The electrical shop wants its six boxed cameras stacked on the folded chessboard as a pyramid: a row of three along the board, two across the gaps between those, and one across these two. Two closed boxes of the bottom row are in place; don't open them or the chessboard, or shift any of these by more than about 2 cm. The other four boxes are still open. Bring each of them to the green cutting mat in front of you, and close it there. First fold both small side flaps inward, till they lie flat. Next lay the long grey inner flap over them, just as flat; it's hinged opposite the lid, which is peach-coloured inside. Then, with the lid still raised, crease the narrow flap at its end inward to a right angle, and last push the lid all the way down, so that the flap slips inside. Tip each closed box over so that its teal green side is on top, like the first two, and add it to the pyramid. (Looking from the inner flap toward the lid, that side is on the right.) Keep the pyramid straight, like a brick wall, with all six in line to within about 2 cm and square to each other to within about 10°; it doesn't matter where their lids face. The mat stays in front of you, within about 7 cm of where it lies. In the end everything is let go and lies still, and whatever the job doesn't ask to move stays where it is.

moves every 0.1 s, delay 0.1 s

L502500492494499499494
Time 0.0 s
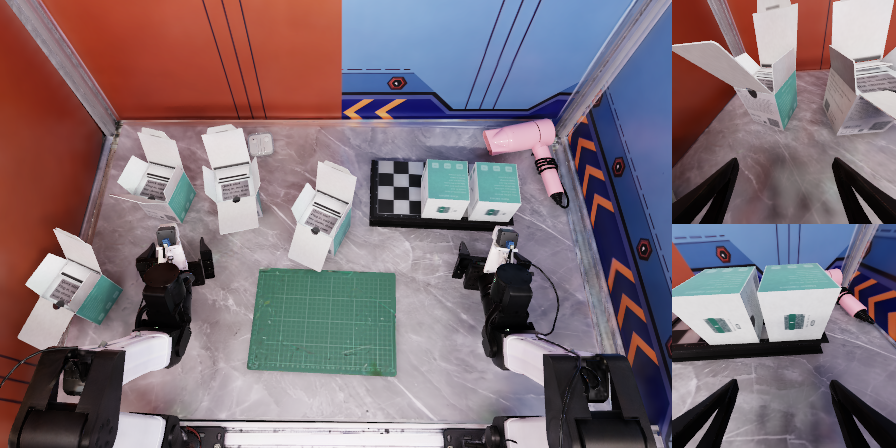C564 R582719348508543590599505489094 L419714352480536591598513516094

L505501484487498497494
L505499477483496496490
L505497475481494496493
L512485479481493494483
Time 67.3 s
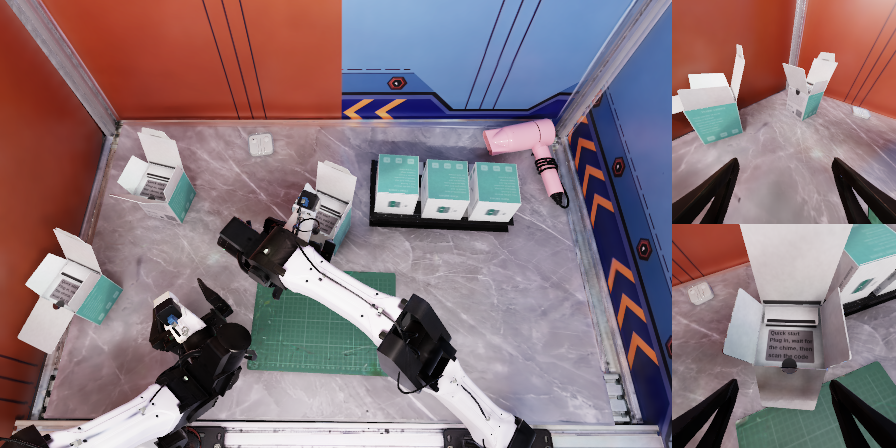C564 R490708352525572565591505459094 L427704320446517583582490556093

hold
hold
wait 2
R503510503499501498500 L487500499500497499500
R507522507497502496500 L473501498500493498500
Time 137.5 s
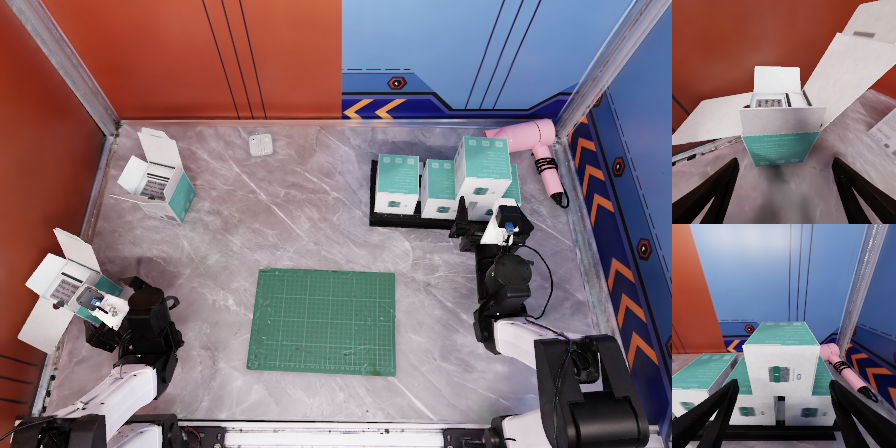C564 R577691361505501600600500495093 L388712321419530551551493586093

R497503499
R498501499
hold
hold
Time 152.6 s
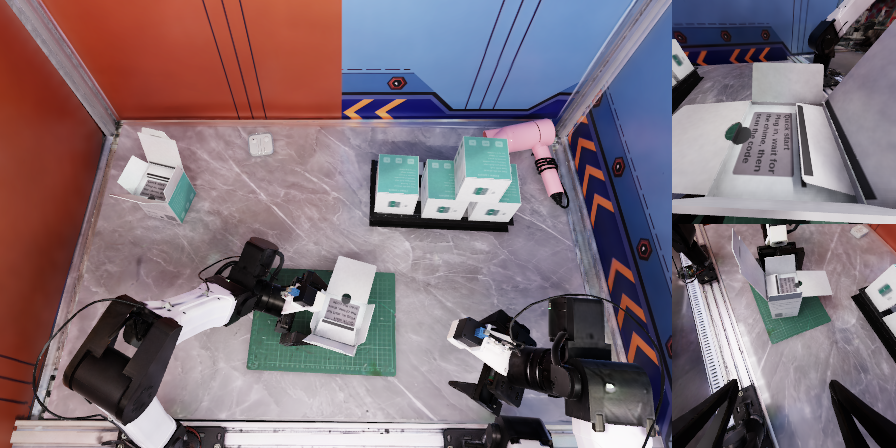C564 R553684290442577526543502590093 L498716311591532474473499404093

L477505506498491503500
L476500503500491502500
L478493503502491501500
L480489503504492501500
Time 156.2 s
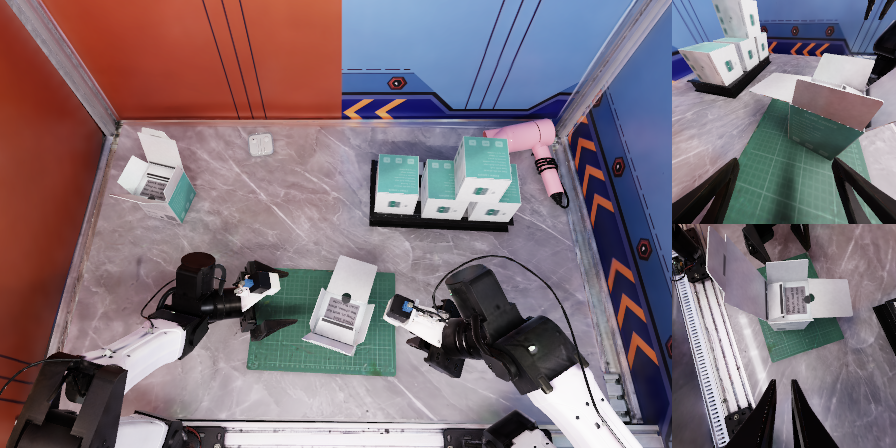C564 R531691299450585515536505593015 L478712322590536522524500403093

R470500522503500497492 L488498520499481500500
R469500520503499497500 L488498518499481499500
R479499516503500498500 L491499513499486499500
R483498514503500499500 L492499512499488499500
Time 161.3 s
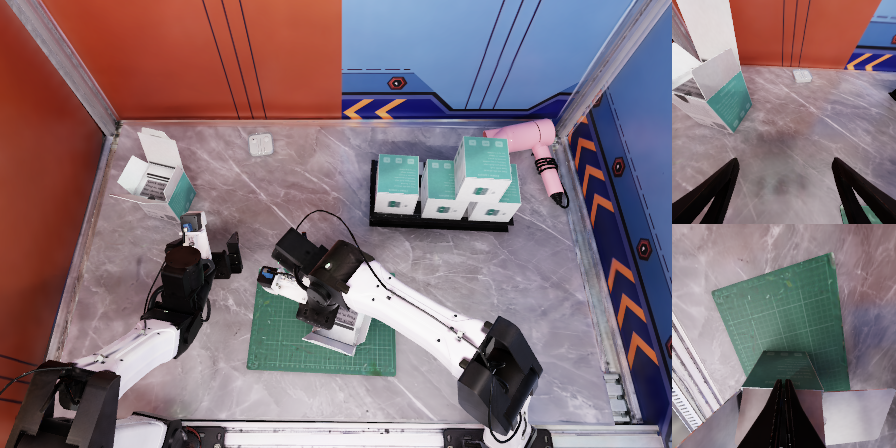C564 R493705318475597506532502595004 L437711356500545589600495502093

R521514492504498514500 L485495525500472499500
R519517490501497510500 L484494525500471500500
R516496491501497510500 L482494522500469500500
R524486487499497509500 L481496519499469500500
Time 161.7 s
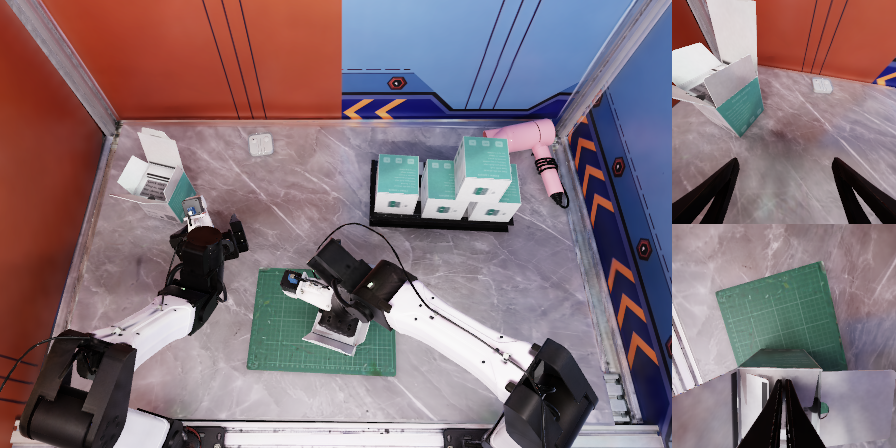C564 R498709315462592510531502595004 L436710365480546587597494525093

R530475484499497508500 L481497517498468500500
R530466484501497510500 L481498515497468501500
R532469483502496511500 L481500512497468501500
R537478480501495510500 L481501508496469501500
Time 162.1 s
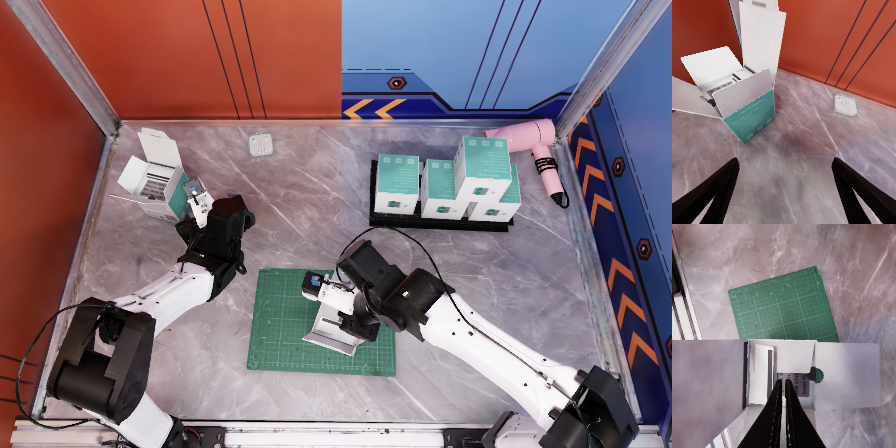C564 R507700312454588512531503595004 L434709374458547578586493551093

R539485483502496509500 L481503504496469502500
R535484487504497511500 L481502503495469502500
R526501493505499512500 L481502501495470503500
R518520496506500513500 L480503498494470503500
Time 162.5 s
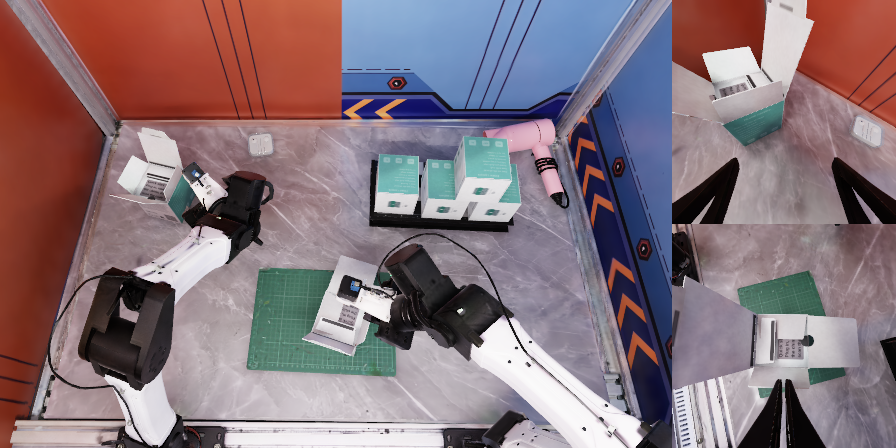C564 R519696309446583516532502595004 L432709381440550563569491572093

R508524499505499510500 L481503491494476504500
R490510505504500509500 L481503490494476505500
R474490513506500509500 L481502490493475505500
R463488516506500508500 L474507496493476506500
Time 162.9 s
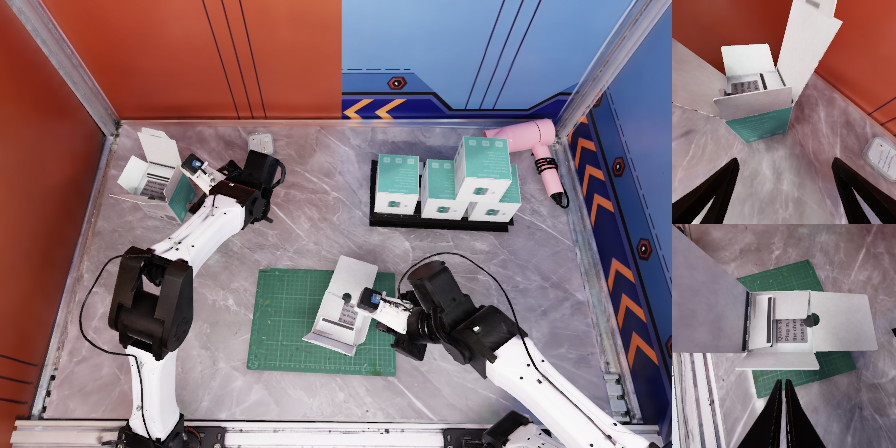C564 R520704308442579518533503594004 L431709384429552548551491585093

R459493516504500506500 L464514493492478506500
R466503515503500504500 L464513484490484507500
R474513512503501503500 L471506484492490507500
R486517504501499501500 L483497487494495507500
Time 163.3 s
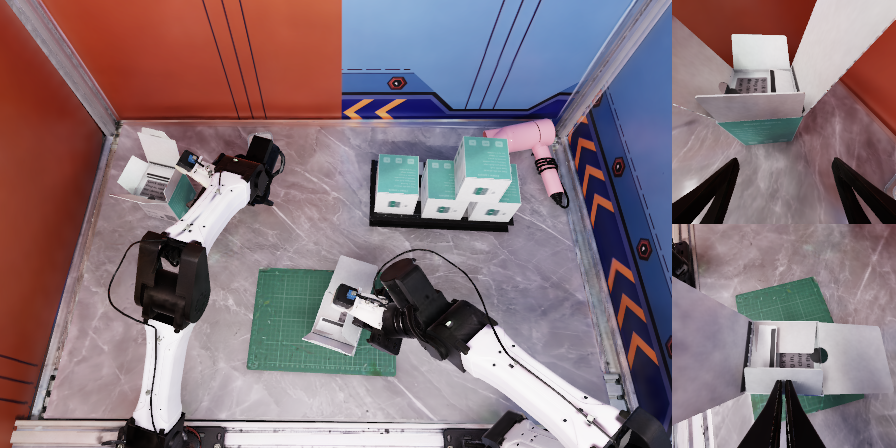C564 R510708310440578516531504595004 L424715385422554533536495593093

R494520497499498500500 L491493491496498506500
R508504494499496502500 L492493493497498506500
R518492493500495505500 L493493494497498506500
R524484492500494507500 L494494495498499505500
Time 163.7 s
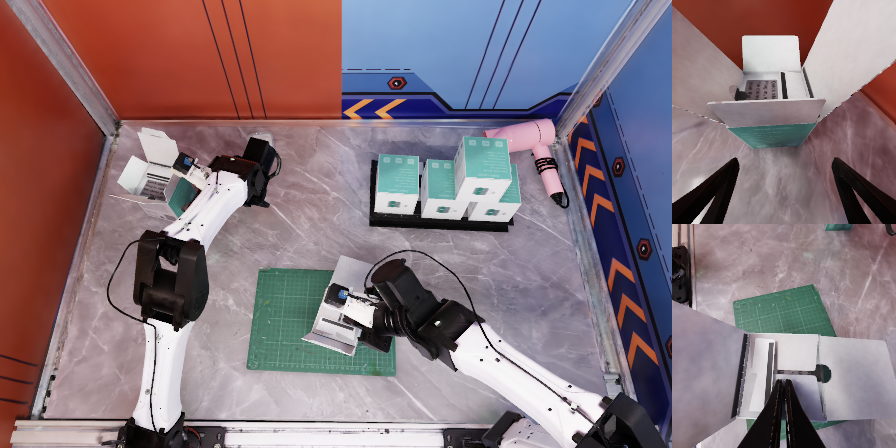C564 R508708311437576517529503596004 L423714384421552531535497594093

R528486497501496507500 L496496497498499504500
R523491500502497508500 L497501497498500502500
R520500500501498506500 L498502498
R514503498501497504500 L500503500
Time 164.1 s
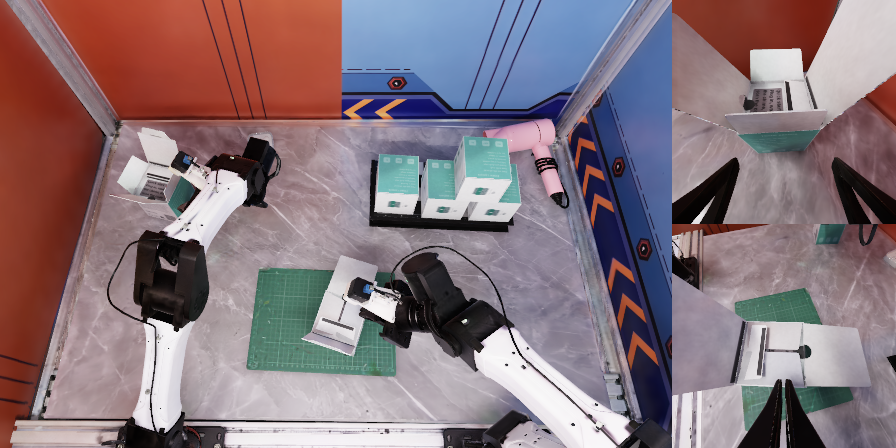C564 R517706313433572518530504595004 L422712383419550530534499594093

R509498500502497505500 L500503500
R508496502503498505500 L500503500
R508496503503499505500 L500503500
R508497503503499504500 L500503500
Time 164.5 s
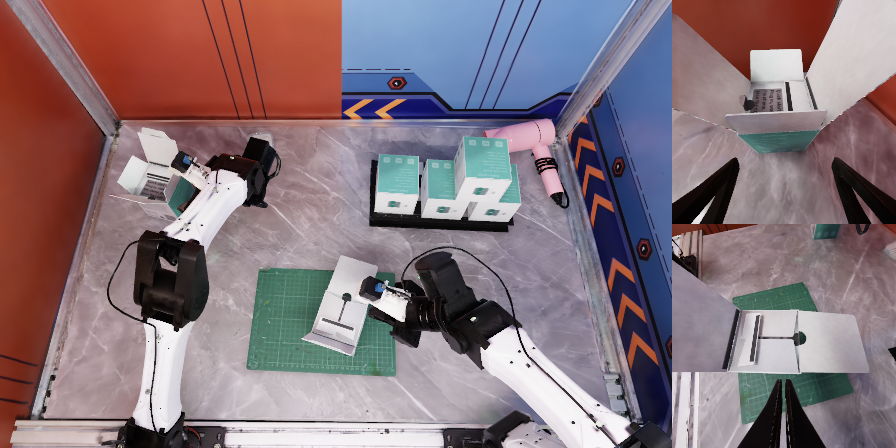C564 R520707314432571519531505595004 L422712383419550530534499594093

R507496503503499504500 L500503500
R508496503503499504500 L500503500
R507497502503499504500
R505497500503499504500
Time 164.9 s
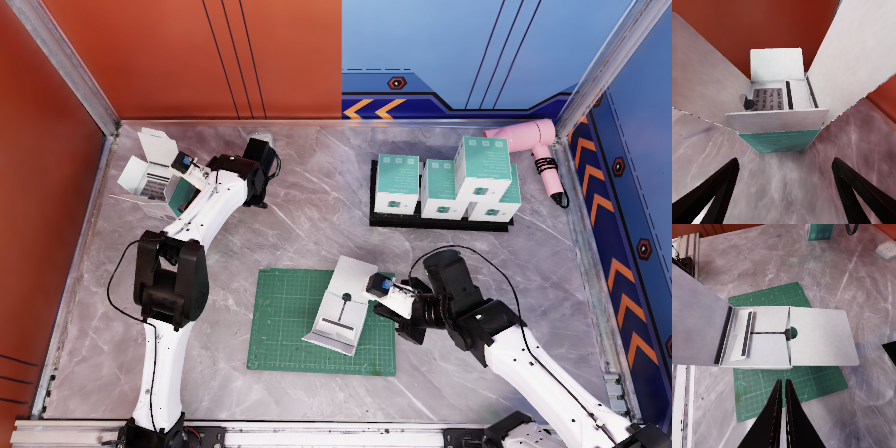C564 R522707316431569520532505595004 L422713383419550530534499594093

R502496498503498503500
R501494498503498503500
R501494499503498503500
R501494499503498503500
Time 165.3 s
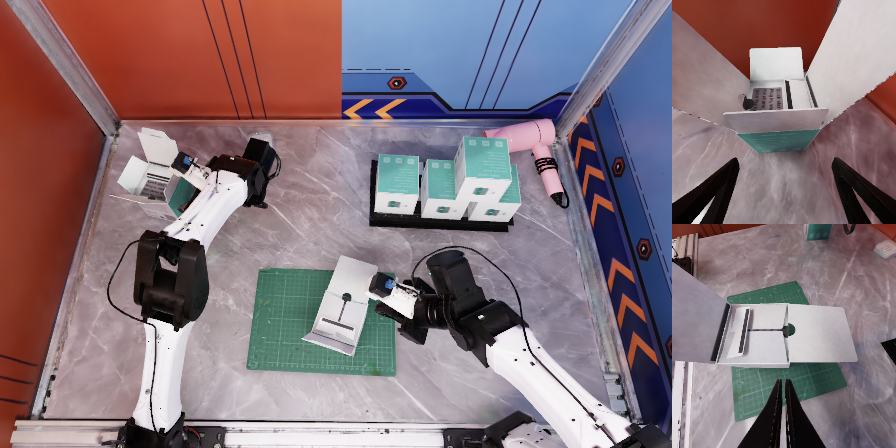C564 R522708316430569521532504595004 L422713383419550530535499594093

R501495499502499502500
R500498499
hold
hold
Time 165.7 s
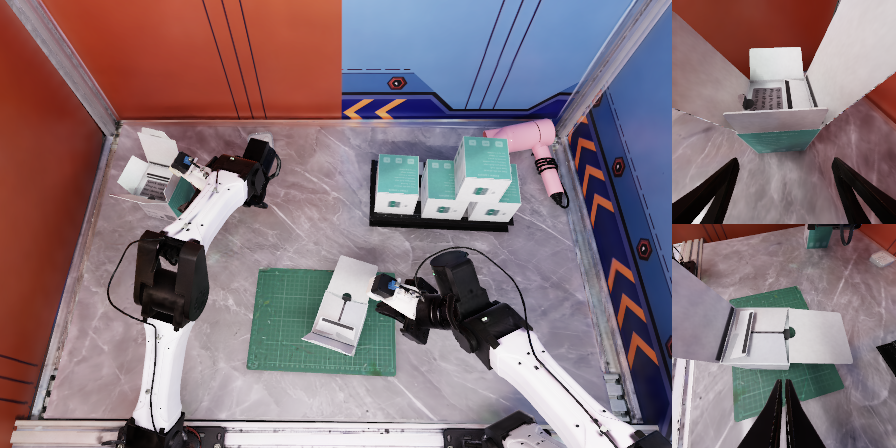C564 R522706315429567521531503595004 L422713383419550530535499594093

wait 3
R500504509502499505500
R499508519505498509500
R497509527508496513500
R493506530511495515500
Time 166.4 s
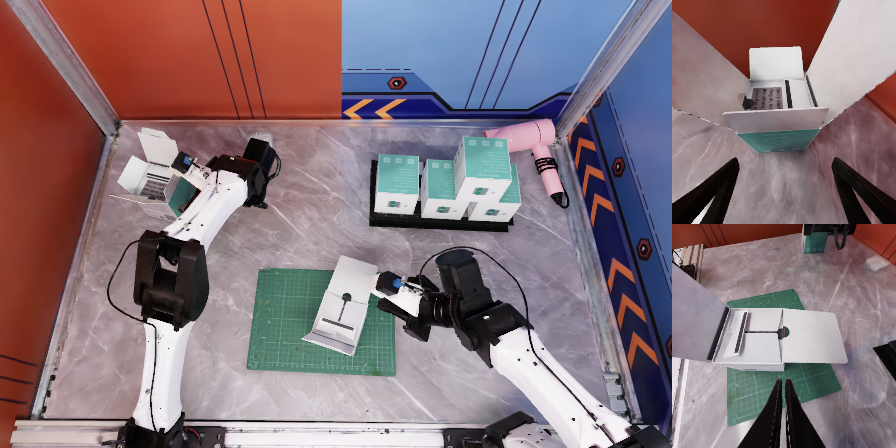C564 R524709319425562523531503595004 L422713383419550530535499594093

R496509532510497514500
R501514533508499513500
R506521534505502511500
R504515524504501508500
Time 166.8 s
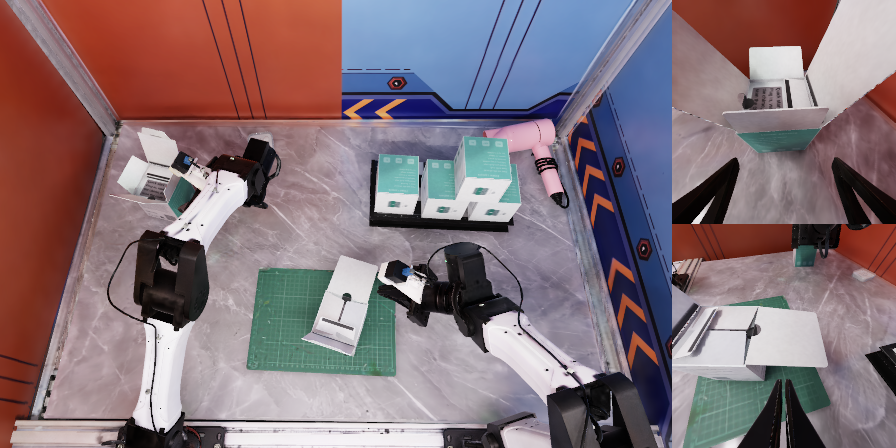C564 R525716329419552526532502595004 L422713383419550530535499594093

R488507518503501505500
R473500514502501503500
R467508507496500501500
R467517503492500499500
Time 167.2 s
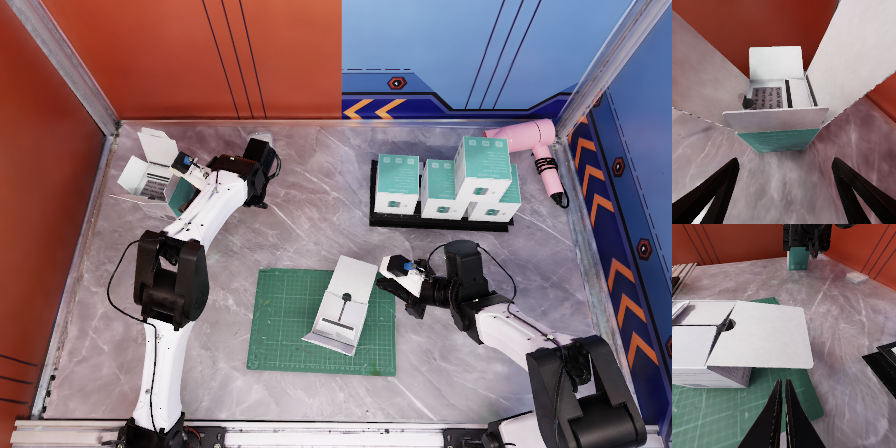C564 R521719331416549526530502595004 L422713383419550530535499594093

R483493505492503498500
R495467506494504497500
R497453500497505498500
R494452491499505498500
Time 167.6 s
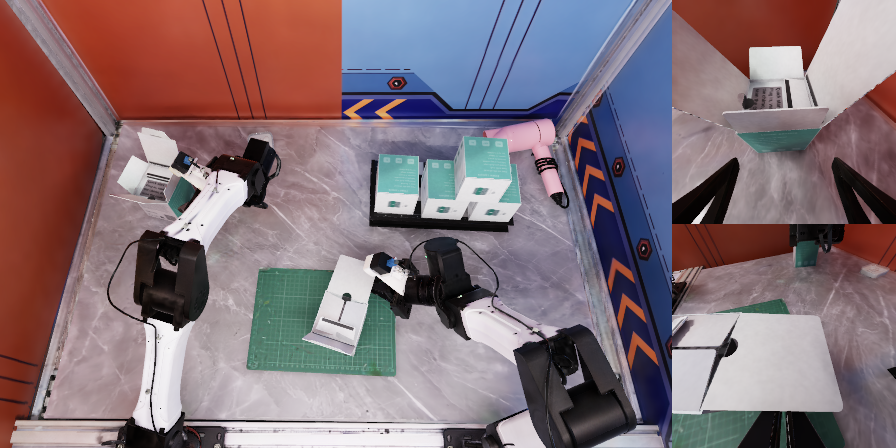C564 R516713332417550524531505595004 L422713383419550530535499594093

R494476475495505495500
R495496465491506492500
R493498464491507486500
R491495465491508480500
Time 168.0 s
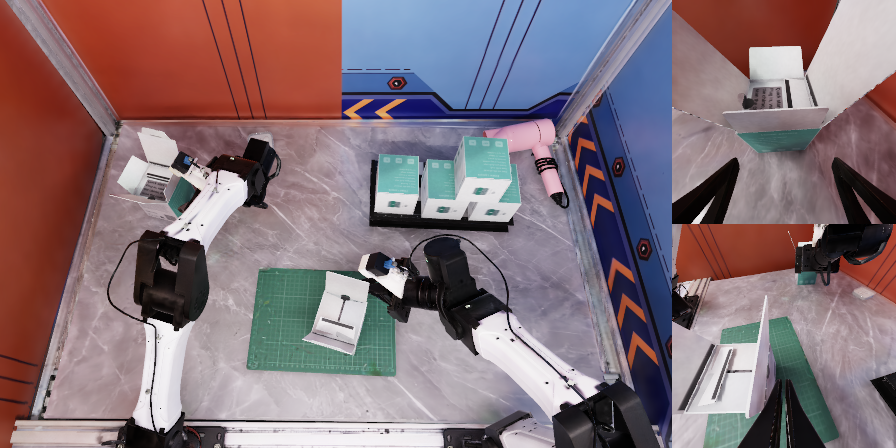C564 R513704323418552525531504595004 L422713383419550530535499594093

R485502470492507477500
R482511475493506476500
R486524482494505479500
R489531489494503481500
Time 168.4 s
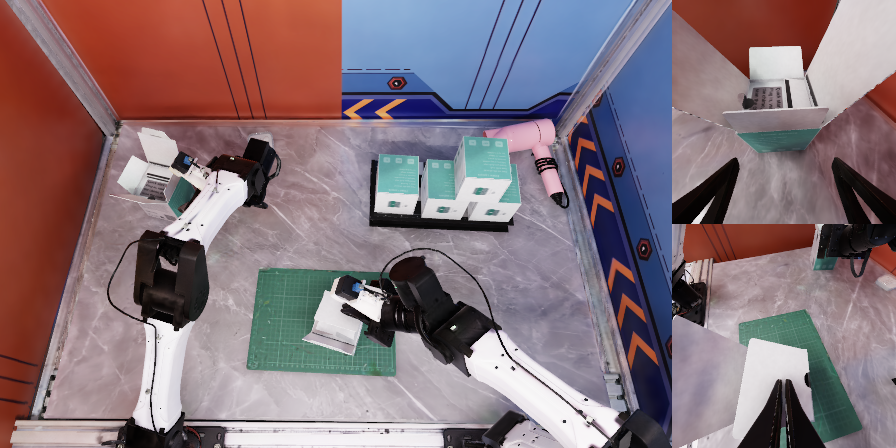C564 R504703312428567520529503596004 L422713383419550530535499594093

R495529495495503486500
R497523495496501491500
R510506492497501497500
R522497487497500500500
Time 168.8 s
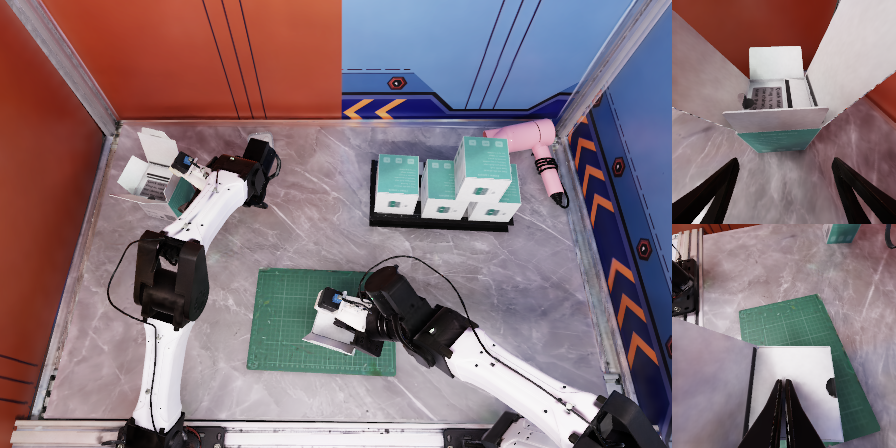C564 R503708309433572518529503596004 L422713383419550530535499594093

R529490483497501502500
R531483482498501505500
R524479481499501507507
R521481478498501508507
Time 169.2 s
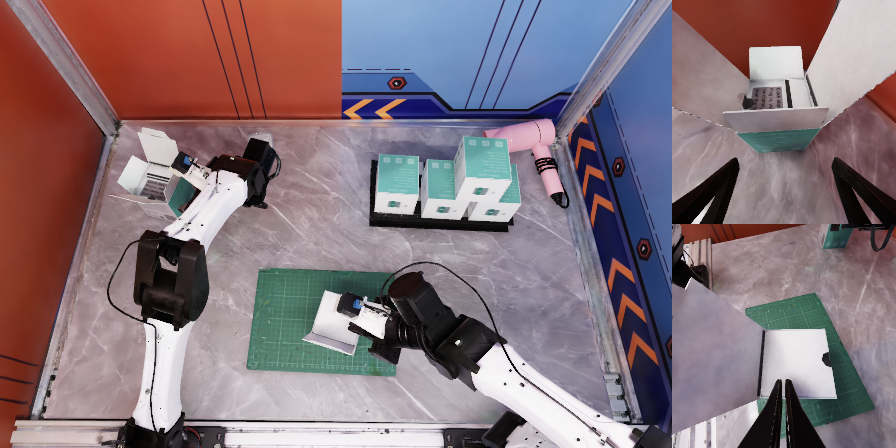C564 R511702306429568520531504595007 L422713383419550530535499594093

R520482478498502508513
R520481480498504509510
R508477478497505510511
R495474474495505511506
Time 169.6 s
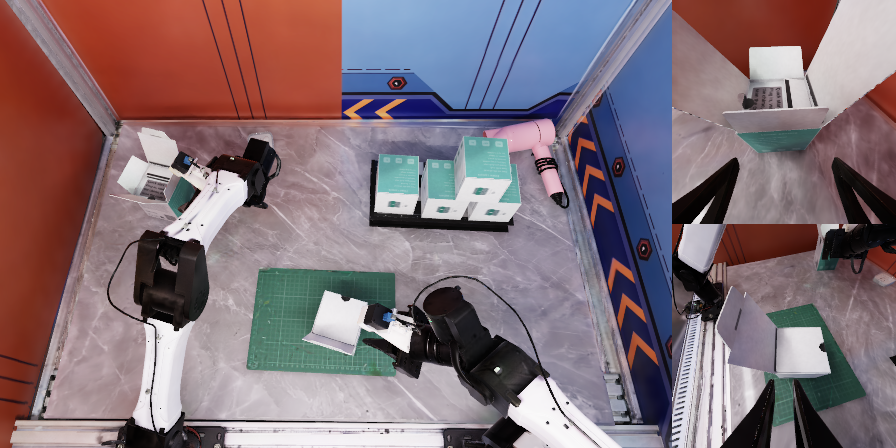C564 R517694300422558525533504594022 L422713383419550530535499594093

R487473468495501511508
R486474466496499510506
R492483481497502507500
R497493495497504503500
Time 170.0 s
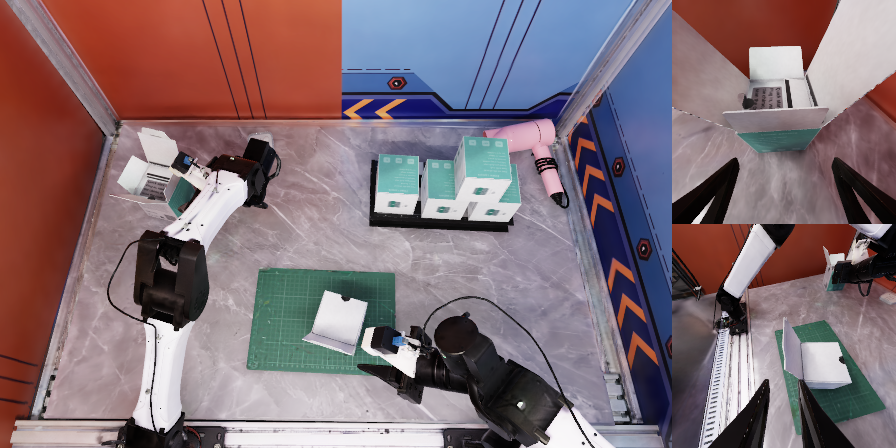C564 R512685287414548518526509596030 L422713383419550530535499594093

R500500505497506500500
R500502506498505499500
R499502505499504499500
R499502505499504499500
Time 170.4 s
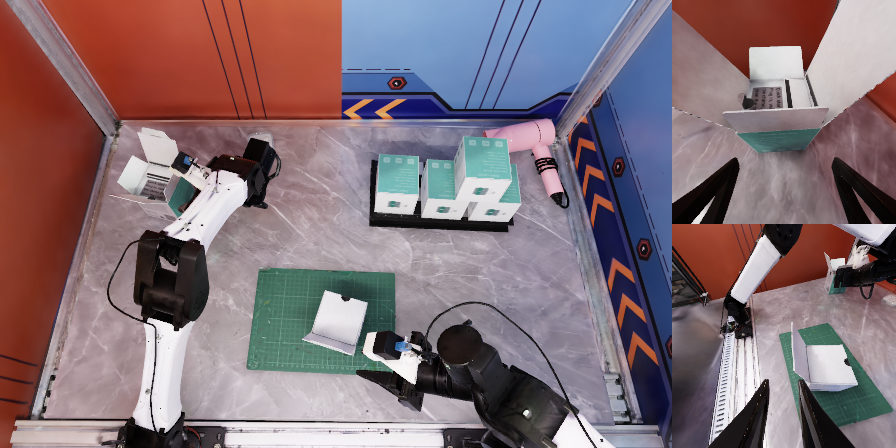C564 R512684288414548520528510595030 L422713383419550530535499594093

R499500504
R499499502
R499499501
R499497500
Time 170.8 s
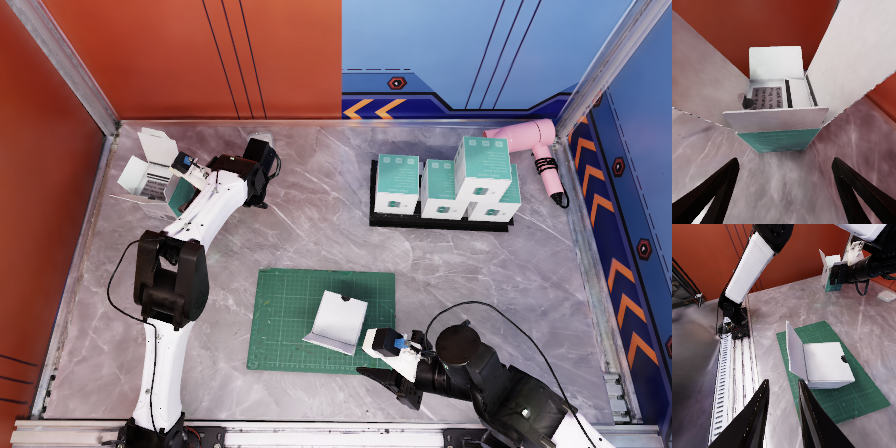C564 R512685289415549522531511594030 L422713383419550530535499594093

R499498500
R499498500
hold
hold
